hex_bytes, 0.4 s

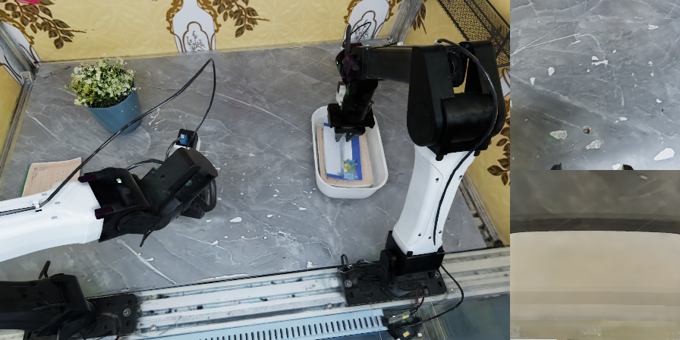R 224 670 503, 0 100 0, 100 0 -1, 23. L -127 577 308, 9 78 62, 98 4 -20, 36. Camera 702, 0 86 52, 100 0 0

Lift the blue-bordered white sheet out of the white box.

8028037DA7FD800800FFF8EDBF78AD7A67FF8689CE
